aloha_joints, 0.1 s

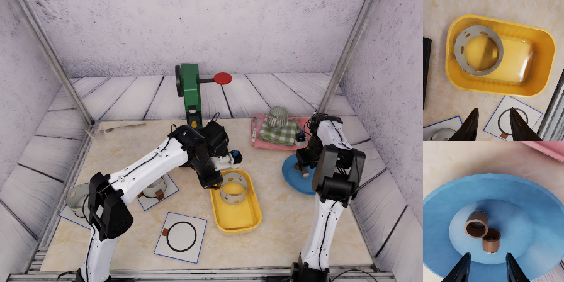R joints -15 129 109 -71 -1 -26, 418 -429 59, -1 0 -100, 17 -99 0, 39. L joints -48 122 120 -76 10 25, 290 -55 173, 3 -30 -95, -96 -28 6, 35. Camera -133 -49 875, 65 0 -76, -2 -100 -2
[-0.843, 2.124, 2.101, -1.321, 0.174, 0.429, 0.40, -0.263, 2.259, 1.898, -1.247, -0.024, -0.462, 0.44]

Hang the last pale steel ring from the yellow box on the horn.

[-0.915, 2.283, 2.233, -1.223, 0.221, 0.302, 0.41, -0.263, 2.259, 1.898, -1.247, -0.024, -0.462, 0.45]
